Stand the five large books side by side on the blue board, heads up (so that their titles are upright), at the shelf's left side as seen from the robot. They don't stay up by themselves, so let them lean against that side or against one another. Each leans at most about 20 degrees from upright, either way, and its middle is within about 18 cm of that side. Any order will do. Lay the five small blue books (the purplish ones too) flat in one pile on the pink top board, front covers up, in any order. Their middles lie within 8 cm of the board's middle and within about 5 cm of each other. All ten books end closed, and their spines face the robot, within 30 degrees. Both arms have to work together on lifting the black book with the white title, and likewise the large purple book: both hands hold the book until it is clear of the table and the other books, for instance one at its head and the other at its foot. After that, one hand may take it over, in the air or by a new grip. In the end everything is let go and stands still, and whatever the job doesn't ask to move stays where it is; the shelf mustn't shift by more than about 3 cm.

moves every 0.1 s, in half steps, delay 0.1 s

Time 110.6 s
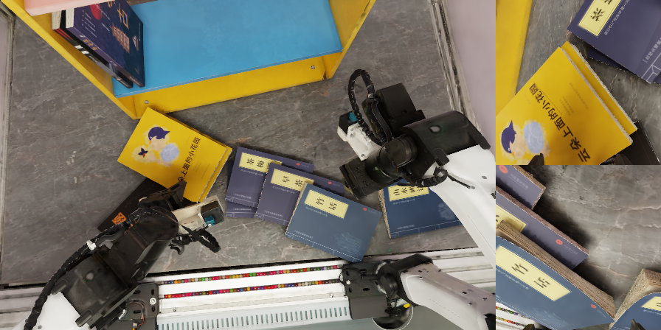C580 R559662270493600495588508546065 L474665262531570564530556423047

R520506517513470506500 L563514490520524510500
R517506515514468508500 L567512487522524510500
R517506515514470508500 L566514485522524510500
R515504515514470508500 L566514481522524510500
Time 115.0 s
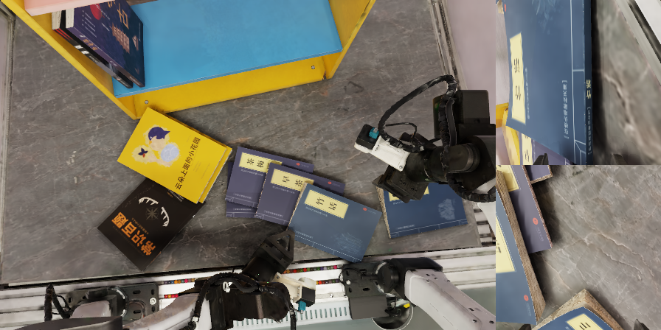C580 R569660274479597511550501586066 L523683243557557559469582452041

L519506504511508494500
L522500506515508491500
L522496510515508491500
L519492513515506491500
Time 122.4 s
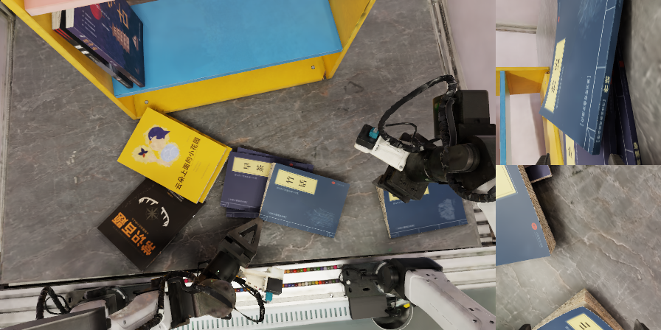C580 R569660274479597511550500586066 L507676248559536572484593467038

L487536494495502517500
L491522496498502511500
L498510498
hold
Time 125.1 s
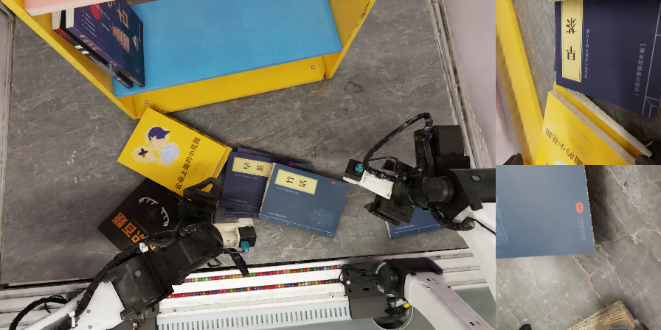C580 R568672263478597507539502592067 L482667264525568569488573433077

R482512489505486507500 L430486518471474508506
R479512488505486507500 L428480516471472508500
R477514488506486509500 L423480513469472508500
R480510490506488509500 L431482509473474507500
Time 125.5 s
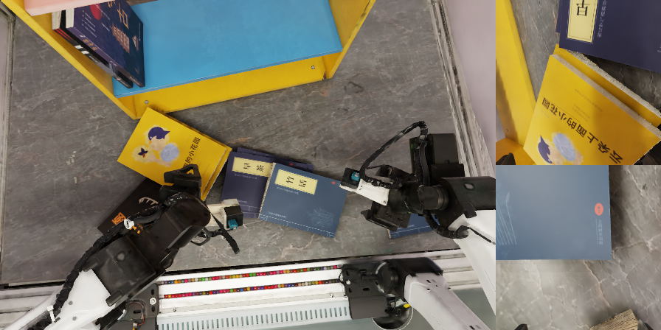C580 R566675260476597507534501594070 L471663269512577562498563422085

R479510488506488509500 L431484509471474508500
R477510488506488509500 L429492504467474510500
R475514485506488509500 L420490509465470511500
R475514487504488509500 L422486507467472510500
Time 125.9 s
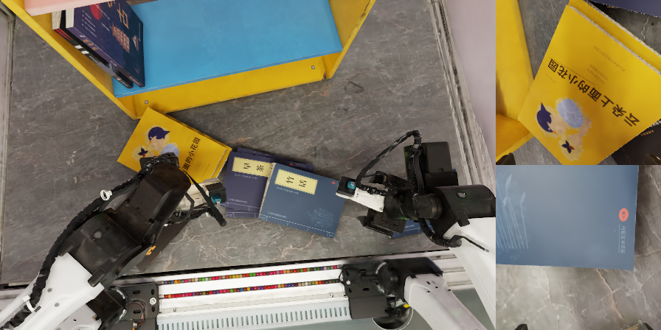C580 R564678258474596507530501596070 L461660274502584554508554416085

R475512488504490509500 L427488502467474508500
R478510490504492511500 L434492497469478508500
R480506492504494509500 L449498491475484507500
R483512497504496509500 L468502484481492506500
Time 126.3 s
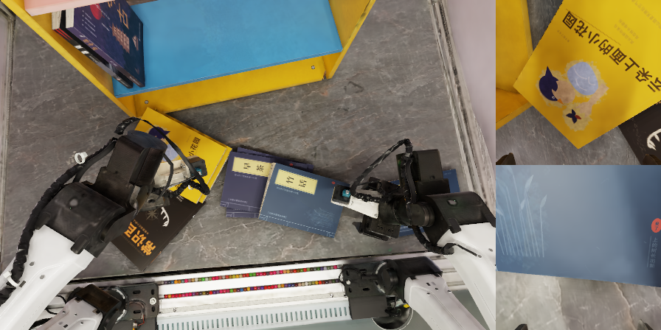C580 R563681256472596507527501596070 L452657277494589545518546413085

R486518501503496507500 L482502481487498505500
R488522502503496506500 L487500484489498504500
R488520502503496506500 L490498490493498503500
R487510507503496506500 L490498492493498503500
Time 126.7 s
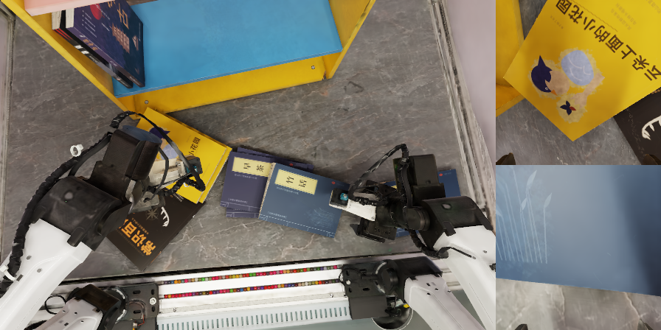C580 R562684255471596508526500597070 L451658276493591541518542411085

R489510504503496506500 L488498492494498503500
R489512504503496506500 L491498494494498503500
R490514502503498506500 L493500493
R490514502501498506500 L497500496
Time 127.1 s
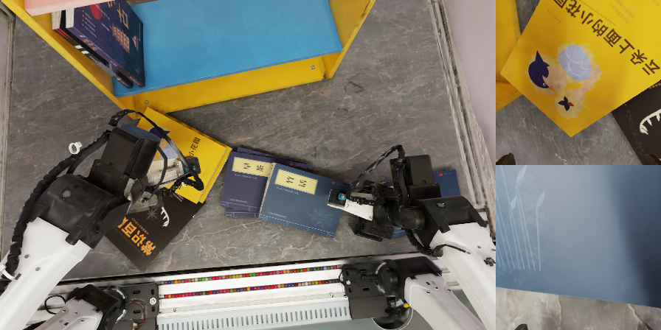C580 R562687255472596507526500597070 L450657276491592539519540410085

R490508502501498506500
R489502504501498506500
R490498502503496506500
R490496502501498506500
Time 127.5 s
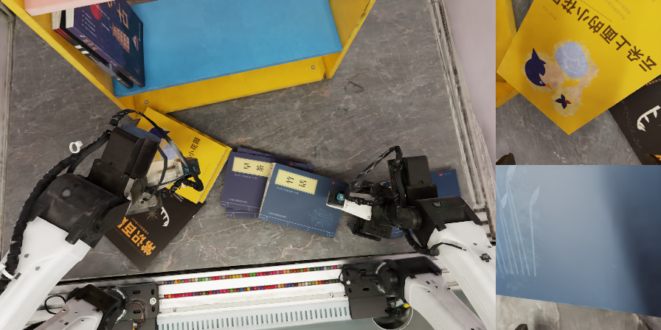C580 R562688256472596508526500597070 L449658275491592538519539410085

R490498500501498506500
R489498498501498506500
R492498500
R494498499
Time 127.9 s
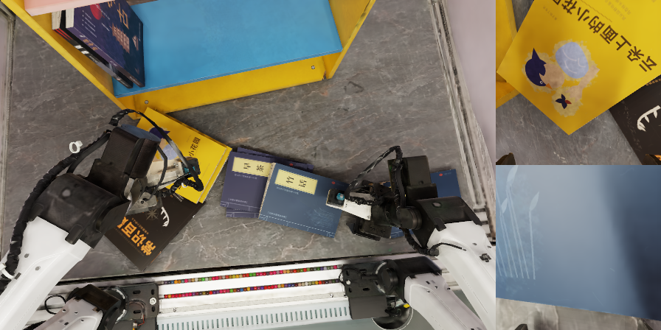C580 R561688256470595508526500597070 L449658275491592538519539410085

R496498499
hold
hold
hold
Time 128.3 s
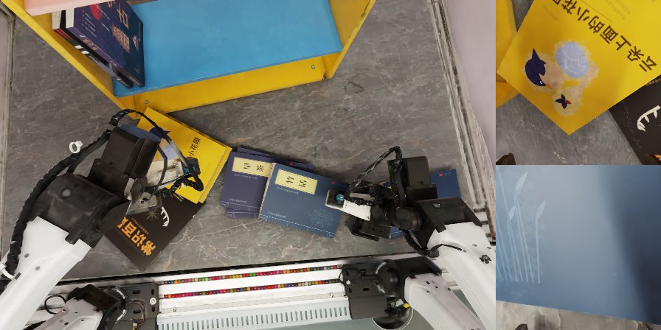C580 R561688256469595508525500597070 L449658275491592538519539410085

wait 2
R500506500
R500512500
R500514500
R502514502
R501512504
